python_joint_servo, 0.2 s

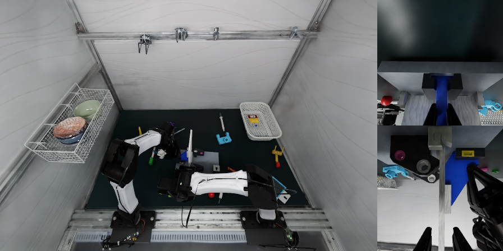R joints 81 112 85 -59 61 -96, 206 45 159, 87 -10 -48, 11 99 0, 22. L joints -22 105 69 -45 29 -108, 301 99 65, -5 -50 -87, 100 -9 0, 12. Camera -134 37 862, 65 1 -76, 0 -100 -1
right.servo_j([1.418, 1.949, 1.489, -1.029, 1.063, -1.669])
right.gripper.move(0.022)
left.servo_j([-0.386, 1.828, 1.198, -0.793, 0.510, -1.886])
left.gripper.move(0.012)

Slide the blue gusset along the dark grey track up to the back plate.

right.servo_j([1.426, 1.949, 1.506, -1.055, 1.063, -1.666])
right.gripper.move(0.023)
left.gripper.move(0.000)
